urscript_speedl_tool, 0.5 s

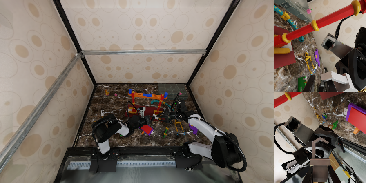R 164 709 339, -94 35 1, 30 81 -50, 20. L 133 749 360, 90 11 42, 26 -91 -32, 16. Camera 897, 0 76 65, 100 0 0

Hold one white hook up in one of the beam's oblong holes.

speedl(in_tool([0.001, 0.001, 0.000, 0.00, 0.00, 0.00]), a=5) # right
rq_move(233) # right
speedl(in_tool([-0.002, 0.002, 0.003, 0.00, 0.01, 0.00]), a=5) # left
rq_move(255) # left
